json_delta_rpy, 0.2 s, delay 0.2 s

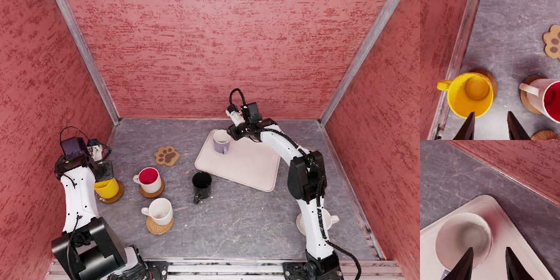R 563 -47 126, 56 41 -72, 59 -80 0, 39. L 298 452 175, 47 12 -87, 25 -97 1, 39. Camera -119 62 883, 63 0 -77, 0 -100 1

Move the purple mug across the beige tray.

{"right": {"position": {"x": 7.6, "y": 4.9, "z": -10.6}, "grip": 0.42}, "left": {"grip": 0.42}}
